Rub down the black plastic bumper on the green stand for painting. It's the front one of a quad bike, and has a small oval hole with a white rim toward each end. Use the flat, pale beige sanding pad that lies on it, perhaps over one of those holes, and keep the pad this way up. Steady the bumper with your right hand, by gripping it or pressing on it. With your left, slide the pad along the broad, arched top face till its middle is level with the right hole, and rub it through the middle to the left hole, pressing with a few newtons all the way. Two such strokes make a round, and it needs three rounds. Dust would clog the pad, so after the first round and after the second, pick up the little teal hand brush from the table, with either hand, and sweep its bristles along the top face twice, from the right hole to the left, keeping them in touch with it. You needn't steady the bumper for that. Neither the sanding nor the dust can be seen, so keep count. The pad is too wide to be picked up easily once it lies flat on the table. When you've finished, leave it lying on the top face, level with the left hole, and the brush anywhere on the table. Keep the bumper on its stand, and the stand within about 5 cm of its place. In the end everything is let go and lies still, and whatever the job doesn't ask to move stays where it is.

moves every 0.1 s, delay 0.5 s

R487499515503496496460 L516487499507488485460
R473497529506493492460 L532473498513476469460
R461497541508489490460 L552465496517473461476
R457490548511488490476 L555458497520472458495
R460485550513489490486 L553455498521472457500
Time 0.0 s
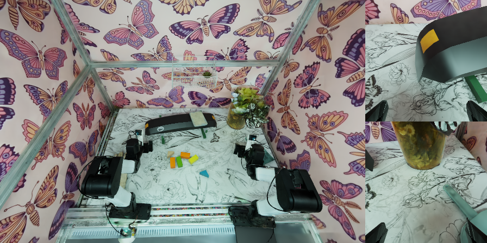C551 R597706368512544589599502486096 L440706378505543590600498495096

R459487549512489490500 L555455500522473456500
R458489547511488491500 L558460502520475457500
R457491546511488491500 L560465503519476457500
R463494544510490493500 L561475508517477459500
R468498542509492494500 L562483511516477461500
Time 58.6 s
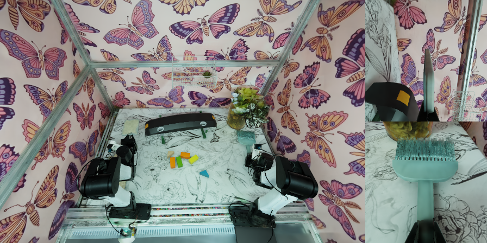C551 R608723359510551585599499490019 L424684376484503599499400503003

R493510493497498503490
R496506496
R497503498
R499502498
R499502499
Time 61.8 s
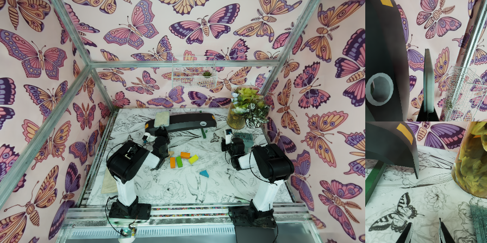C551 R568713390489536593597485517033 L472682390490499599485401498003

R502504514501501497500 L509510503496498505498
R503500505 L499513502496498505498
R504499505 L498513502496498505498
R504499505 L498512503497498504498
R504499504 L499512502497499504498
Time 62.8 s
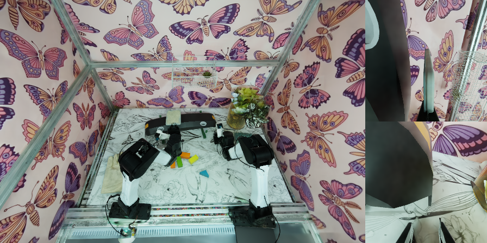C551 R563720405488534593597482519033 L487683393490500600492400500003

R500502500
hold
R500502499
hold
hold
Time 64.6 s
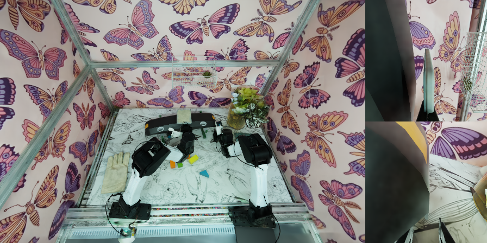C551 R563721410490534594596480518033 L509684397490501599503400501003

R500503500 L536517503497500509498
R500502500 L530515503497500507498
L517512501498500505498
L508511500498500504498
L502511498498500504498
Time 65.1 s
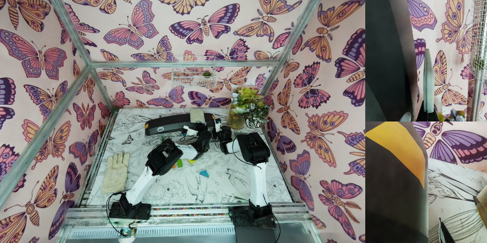C551 R562720415490533594596480518033 L529686401489501599511401502003

L501510498498500504498
L501510499498500503498
L502510498498500503498
L502509499498500503498
L502507499
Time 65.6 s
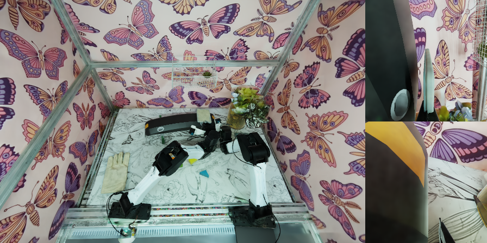C551 R563721415490534594596480518033 L537688402489501599514401503003

L501502499
hold
L500497500
L500497500
L500497500
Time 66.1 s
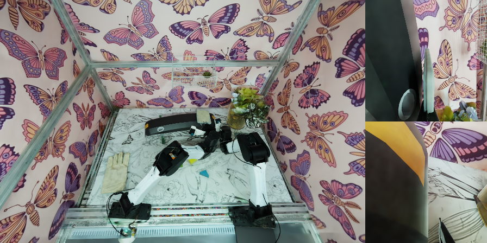C551 R563721415490534594597480517033 L537690402489503599518402505003

L500497500
L500497500
L500497500
L500498500
L500497500
R500500500500500500468 L500498500
R500500500500500500468 L500498500
R500500500500500500487 L500498500
L500498500
L500498500
hold
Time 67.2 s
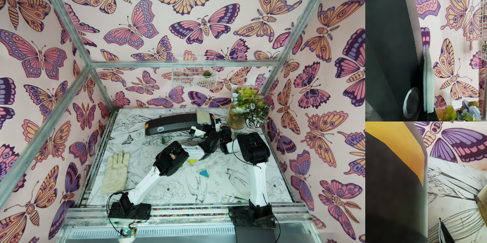C551 R563721415490534594597481517013 L537691402489503599518402505003

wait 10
L494514499499500501498
L488530498498499502498
L470526495497499501498
L453520494497499501498
L433516491495499500498
L416516493495496498498
L408518494495495495498
L406520494496494493498
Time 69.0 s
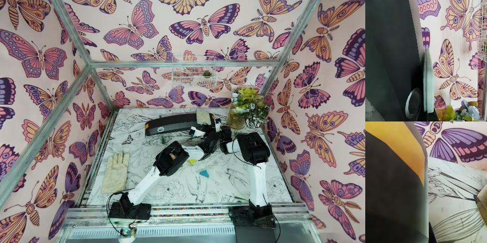C551 R563721415490534594597481517004 L535691400491501600514401502003

L408523492496495492498
L410525490495496492498
L411528489495496492498
L412530487494497492498
L415533486494498492498
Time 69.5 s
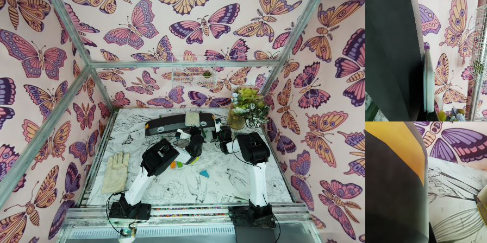C551 R563721415490534594597481517004 L507689395493502600504400502003

L418535485493499492498
L431535486493499493498
L443534486492500494498
L469507490496500496498
L487480493499500498498
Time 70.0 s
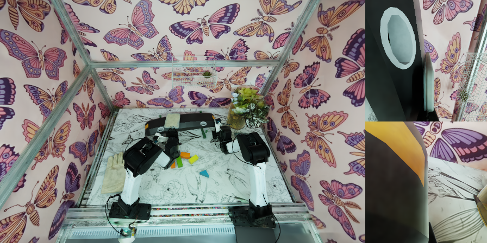C551 R563721415490534594597481517004 L474690391491500600489401499003

L522479499498500502498
L547484505499500505498
L573501510495500509498
L578513512493498513498
L575521512491496516498
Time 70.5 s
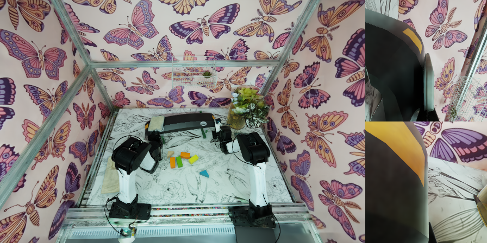C551 R563721415490534594597481517004 L458691389488501599483401499003

L572523513491494518498
L572523513491494519498
L573524513492494520498
L573529513492495520498
L572533513491495521498
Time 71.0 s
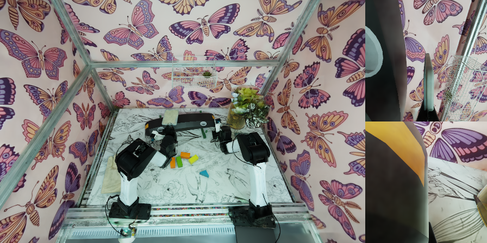C551 R563721415490534594597481517004 L489681393494496600487401495003

L560538511491496520498
L549539510492496518498
L522548505491496516498
L503555503491497515498
L473544499492497511498
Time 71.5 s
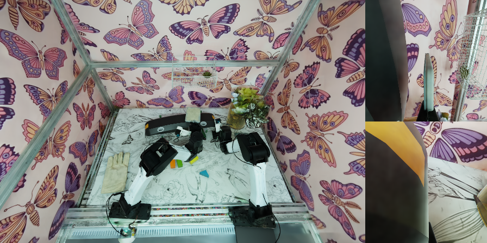C551 R563721415490534594597481517004 L527683400492497600503400498003

L454528496493498507498
L433516493495498501498
L414514492495495498498
L406517494495494495498
L405519494496495493498
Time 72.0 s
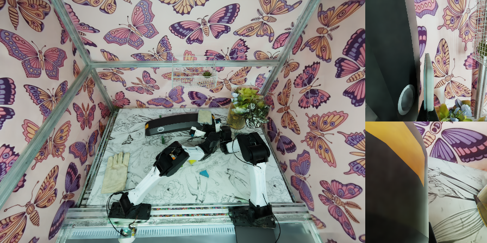C551 R563721415490534594597481517004 L537692400490501600514401503003

L407522492496495492498
L409525490495496492498
L410528488495496492498
L411530487494497492498
L414533487494498491498
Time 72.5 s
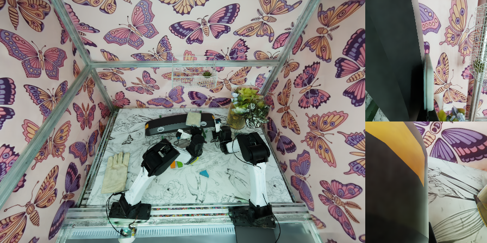C551 R563721415490534594597481517004 L511689395493502600506400502003

L417535486493499491498
L430535486493500492498
L442535486492500494498
L459506488496500495498
L469478490500500496498
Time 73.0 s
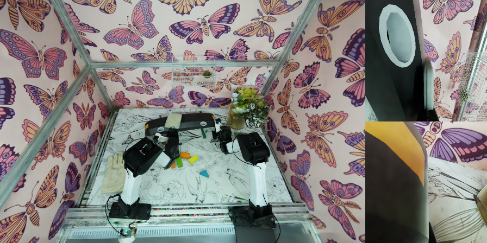C551 R563721415490534594597481517004 L475690391491501600489401500003

L481478492
L492485495501501497498
L499507496497502499498
L500516497494502500498
L500514497495502500498
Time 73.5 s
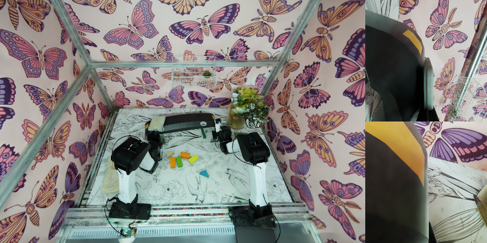C551 R563721415490534594597481517004 L454688388487500599481402497003

L499512497496502499498
L499509497497502499498
L498505498
L498502499
hold
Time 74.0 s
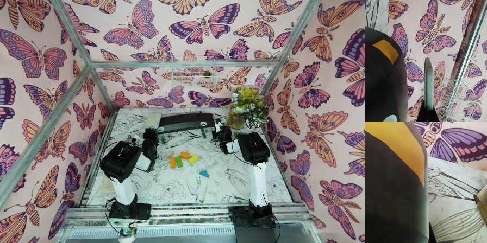C551 R563721415490534594597481517004 L454685388487499599480402497003

hold
L499498500
L499498500
L499498500
hold
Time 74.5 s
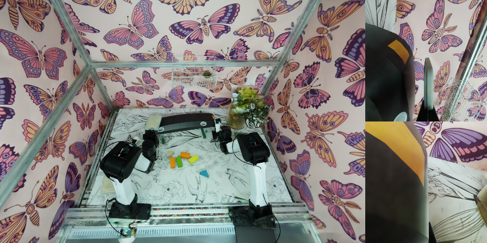C551 R563721415490534594597481517004 L453687387489502599479402500003

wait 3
R500500499500500500532 L489497494500501505498
R500500499500500500532 L478497488499502509498
R500497501501500500521 L467496484499501511498
R500492503503500499500 L466494484499502512498
R503491489502500499500 L468494484499503512498
R505490475501500499500 L469495484498503512498
R507477456500500500516 L465496484498501511498
R506462447501500500516 L461495483498498510498
R517457446501503502508 L475498489498499507498
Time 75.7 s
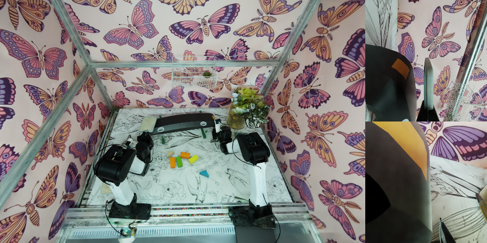C551 R562722415489535593597482518034 L442687382486503599486401501003

R530458450502505505500 L493500496498502505498
R543473452498508506500 L506503502498504504498
R553489451494510506500 L507505502498503503498
R554497449492510507500 L505503502499502502498
R551499448491508507500 L504503501
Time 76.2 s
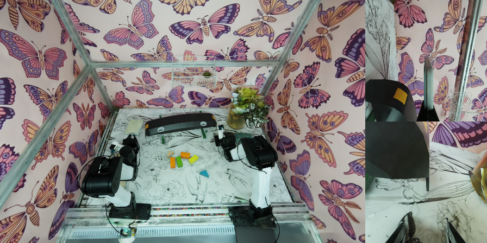C551 R567716393489539591597484519050 L423683374480502598496400501003

R553490453496509506500 L504503501
R555480458501510505500 L503503501
R545493465500509504500 L502502501
R534510470497507503500
R515517482495502502500 L500497500
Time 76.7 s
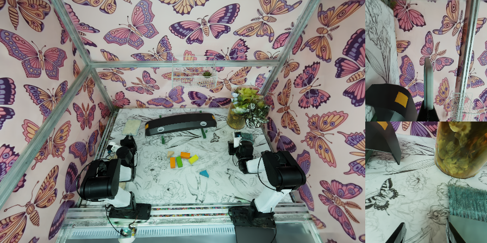C551 R590712371499546589600494504050 L424684375482502598498400502003

R503511492496499501500 L500497500
R498501500 L500498500
R499499502
R500498502
R501498502
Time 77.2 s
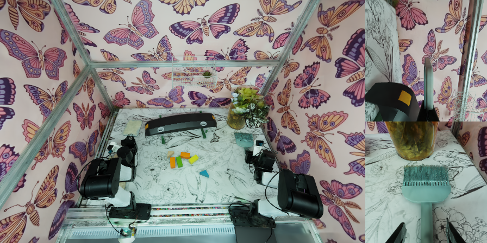C551 R606712358509548587599501489050 L424685375483504598499400503003

R501498502
R501498502
R501497502
R501497502
R501497502
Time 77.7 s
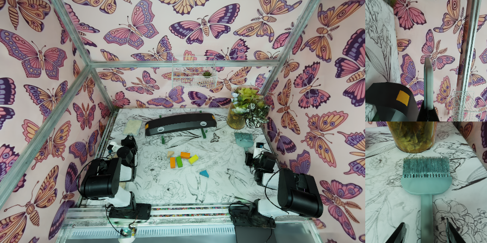C551 R606713358507549587600502491050 L424684375483502598499400502003

R501497502
R501497502
R501498502
R501498501
hold
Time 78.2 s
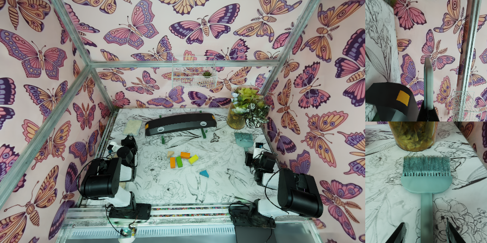C551 R606713358507549587600500492050 L424684375483502598499400502003

hold
hold
R501501504504500499500
R502502508507501498500
R501514506505500498500
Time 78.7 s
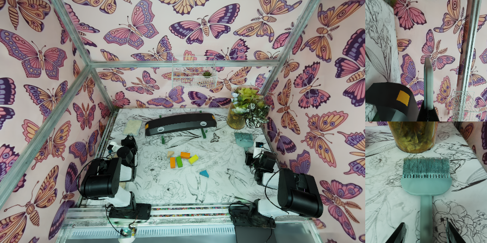C551 R606713358507549587600500492050 L424684375483502598499400502003

R500522501502501499500
R499520498
R498515498
R498512497502500500500
R497514496501500500500
R497511495
R497507494
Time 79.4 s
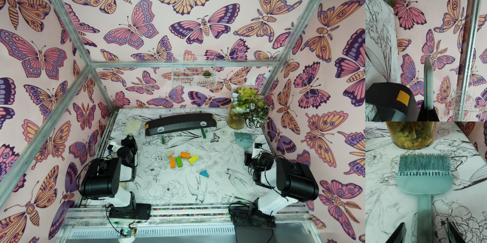C551 R607720360508549587600500491050 L424684375483502598499400502003

R497501495
R497501495
R497503494
R496504494
R497504495
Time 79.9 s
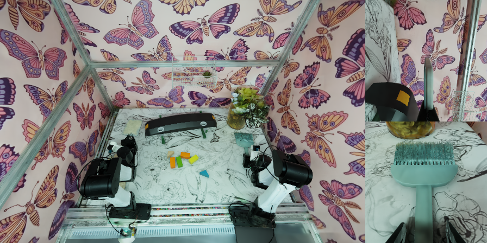C551 R607724360508548587600500491050 L424684375483502598499400502003

R498503497
R500502498
R500501499
hold
R500501500499500501460
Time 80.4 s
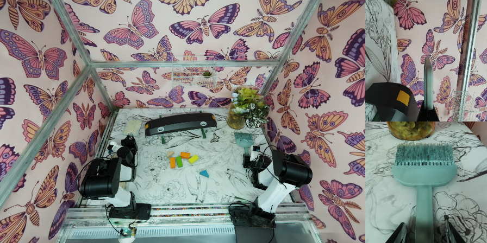C551 R606724359508548587600499491050 L424684375483502598499400502003

R500501500499500501460
R500501500499500501470
R500501500499500501483
R500501500499500501483
R500500500499500500483
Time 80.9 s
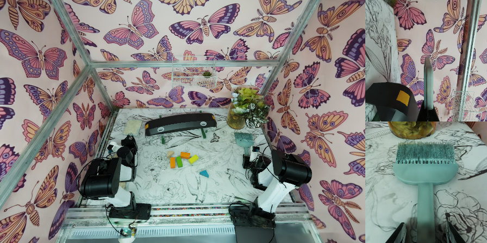C551 R606725359508548587600499491031 L424684375483502598499400502003

hold
hold
hold
hold
hold
hold
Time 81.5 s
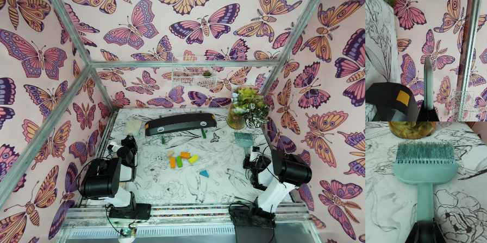C551 R606725359508548587600499491019 L424684375483502598499400502003

hold
R494506483487499504490
R487511466474498507490
R479491464470494505490
R474475468470490503490
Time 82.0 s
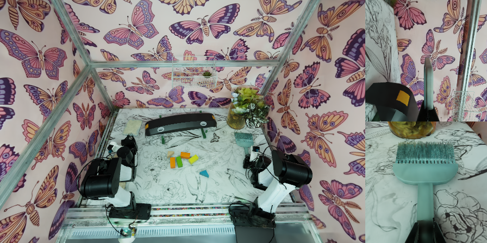C551 R606724359508548587600499491019 L424684375483502598499400502003

R467463475470486501490
R464460475468484500490
R463461478469486500490
R465458482472489499490
R463453485480493498490
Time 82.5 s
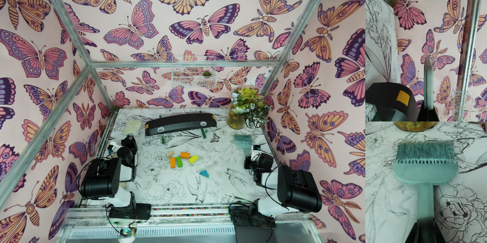C551 R601712354502563578600501497019 L424684375483502598499400502003

R460448488487495498490
R456446494493497499490
R455443501497499500490
R451443521501500503490
R447444537503500506490
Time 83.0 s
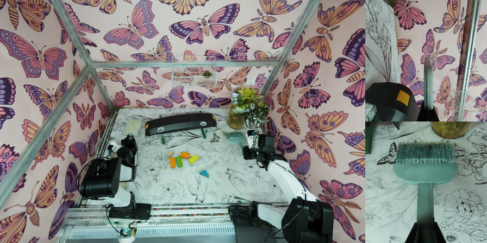C551 R587690353491579561599501514019 L424684375483502598499400502003

R453464556502503510490
R459481567500506513490
R468500569497507512490
R470509569495505511490
R478515543491502507490
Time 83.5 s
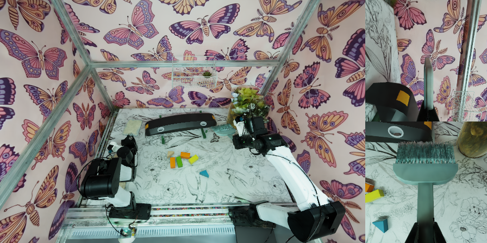C551 R564665356483580557597503524019 L424684375483502598499400502003

R485519518487499503490
R491516504485498501490
R494510504486497500490
R494506510490498500490
R495506510493498500490
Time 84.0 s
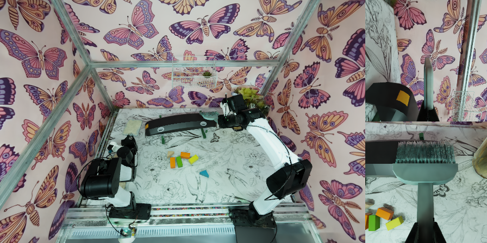C551 R551666381479583552597514518019 L424684375483502598499400502003

R496506507495498501490
R497506505497499501490
R497507504
R497506505
R498506505
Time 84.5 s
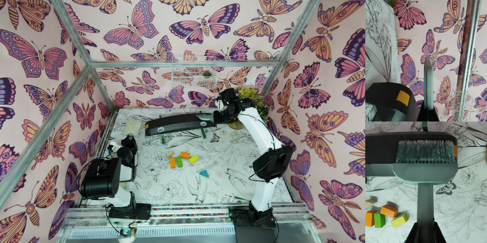C551 R549668383479590539597516517019 L424684375483502598499400502003

R498506505
R497505505
R497504505
R498503504
R499502503
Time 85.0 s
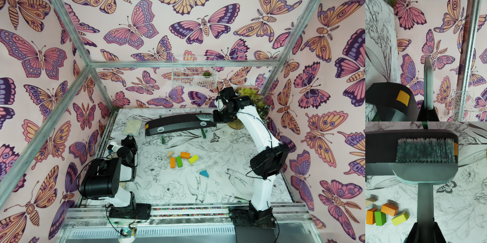C551 R548669383479591537597516517019 L424684375483502598499400502003

R499500503
R499500503
R499501503
R500500502
hold
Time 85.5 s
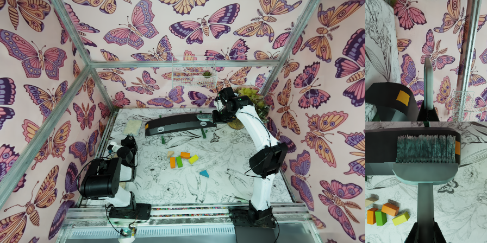C551 R548670384478591535597517517019 L424684375483502598499400502003

hold
hold
hold
hold
hold
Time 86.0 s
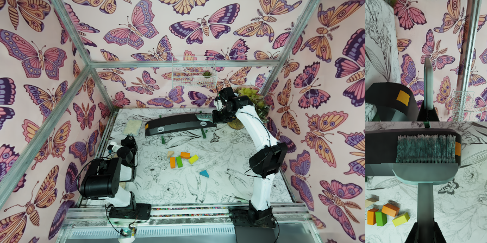C551 R548670384477591536597517518019 L424684375483502598499400502003

hold
R486499499505498497490
R471498500511496495490
R453498495514492493490
R438491488517488493490
R430491484516485495490
R430495481514484495490
R436498483512484495490
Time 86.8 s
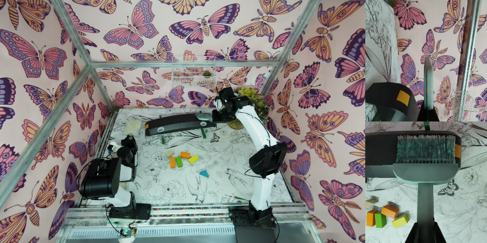C551 R546672385479590537597514519019 L424684375483503598499400502003

R439501484512483494490
R440507488511483493490
R441514492510484493490
R442516496509485493490
R443512497509485494490
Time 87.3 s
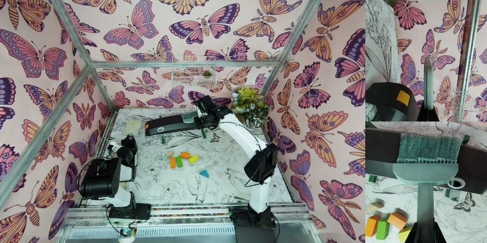C551 R519672380478584550592501539019 L424684375483503598499400502003

R449515494506486493490
R458519491503488492490
R454505499507491498490
R446492506511493504490
R460484504513495509490
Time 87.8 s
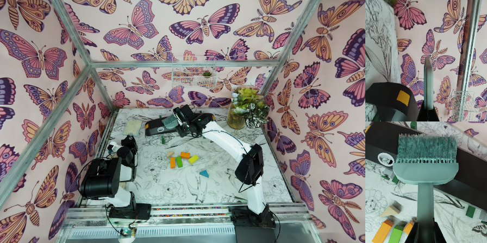C551 R496677376472579554581489558019 L424684375483503598499400502003

R478476500515496513490
R519478496510502512490
R548470494507506512490
R566461497502512511490
R573455504498518510490
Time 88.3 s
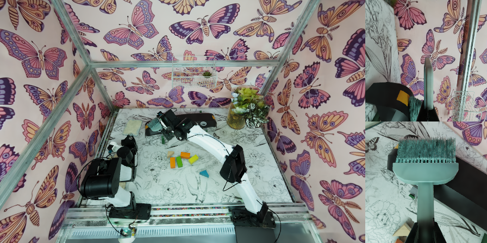C551 R475681376463574556572484568019 L424684375483503598499400502003

R575454510495522511490
R577459507492522511490
R579467503489521510490
R580471502487521510490
R581475504486520511490
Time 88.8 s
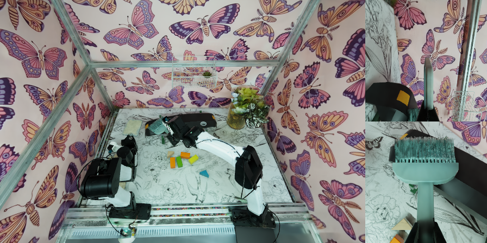C551 R491680373461571559576488564019 L424684375483503598499400502003

R582478506485520511490
R580481507486519510490
R575481508487518509490
R548484500488511506490
R524492492486505503490
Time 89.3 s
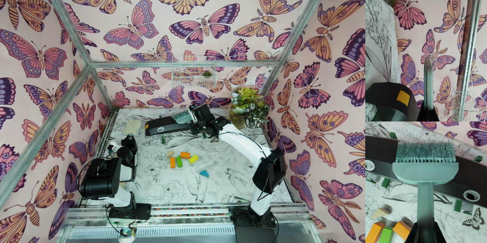C551 R523672379472576559591503541019 L424684375483503598499400502003

R503502491484500501490
R494508493482498500490
R496504497486499500490
R498499499491500500490
R500498495494500500490
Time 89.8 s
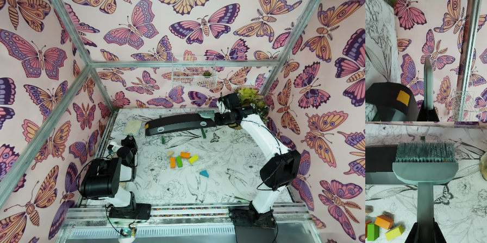C551 R551669385478584549597515518019 L424684375483503598499400502003

R500498493495500500490
R500498492496500500490
R500498493
R501498493
R501498493
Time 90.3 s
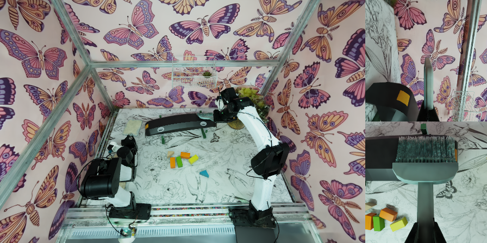C551 R549671386477589538597518517019 L424684375483503598499400502003

R501499494
R500500495
R500500497
hold
hold
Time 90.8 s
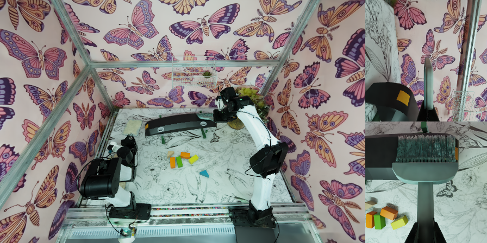C551 R549670386477590537597518517019 L424684375483503598499400502003

hold
hold
hold
R483499502507497497490
R466497503513495494490
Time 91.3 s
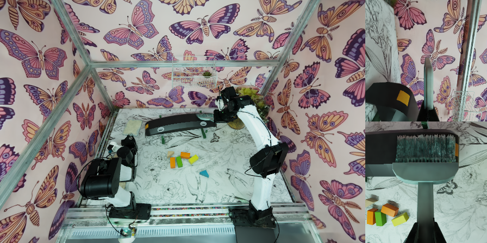C551 R549670384477591535597518517019 L424684375483503598499400502003

R447498498516490492490
R435493493519487493490
R429492489519484495490
R429496487517483495490
R433499489516482496490
R435501490515482495490
R437507493514482494490
